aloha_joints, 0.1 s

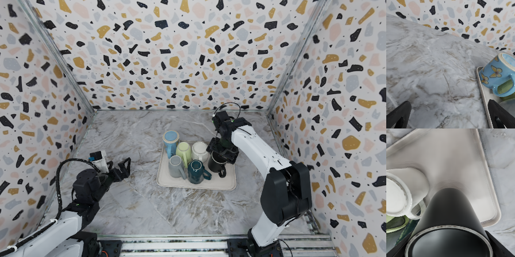R joints 18 100 84 -67 -1 47, 331 -192 128, 12 5 -99, -47 -87 -10, 80. L joints -8 57 10 29 3 -22, 310 251 120, 93 -18 -31, -5 -92 38, 95. Camera -59 -55 792, 64 -2 -77, -1 -100 2
[-0.146, 1.003, 0.170, 0.502, 0.044, -0.386, 1.00, 0.318, 1.743, 1.473, -1.167, -0.017, 0.827, 0.85]

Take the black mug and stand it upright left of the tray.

[-0.166, 0.956, 0.189, 0.409, 0.155, -0.475, 1.00, 0.264, 1.619, 1.498, -1.153, -0.131, 0.791, 0.42]
